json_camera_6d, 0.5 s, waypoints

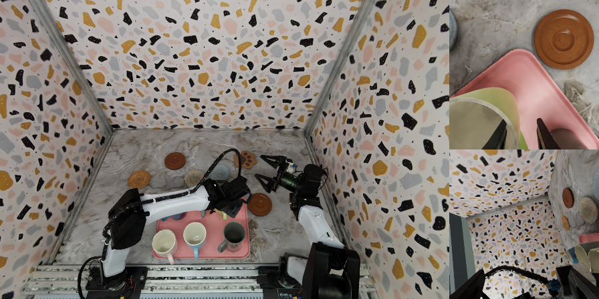R 137 66 781, -81 -43 39, -14 80 58, 91. L 28 228 847, 23 35 91, 80 46 -38, 32. Camera 886, 2 -65 -76
{"right": {"position": [0.137, 0.066, 0.781], "rotation": [0.563, -0.420, 0.711, -0.137, 0.802, 0.582], "gripper": 0.091}, "left": {"position": [0.028, 0.228, 0.847], "rotation": [0.552, -0.816, 0.172, 0.801, 0.462, -0.380], "gripper": 0.032}}

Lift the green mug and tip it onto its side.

{"right": {"position": [0.137, 0.066, 0.781], "rotation": [0.563, -0.421, 0.711, -0.136, 0.801, 0.583], "gripper": 0.092}, "left": {"position": [0.025, 0.234, 0.857], "rotation": [0.553, -0.814, 0.176, 0.802, 0.464, -0.375], "gripper": 0.000}}
